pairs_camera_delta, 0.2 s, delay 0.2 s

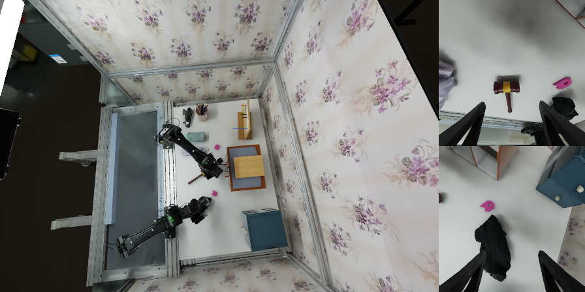R -104 388 1061, 55 18 81, 50 71 -49, 77. L -85 172 1192, -8 38 92, 53 80 -29, 82. Camera 1279, 0 -27 -96

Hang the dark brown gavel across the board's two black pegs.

R: position x=-36 y=+35 z=-2 rotation rx=+4.1 ry=-10.8 rz=-6.8 grip=+6 | L: position x=-14 y=+4 z=+12 rotation rx=+1.5 ry=-4.0 rz=-0.2 grip=+1
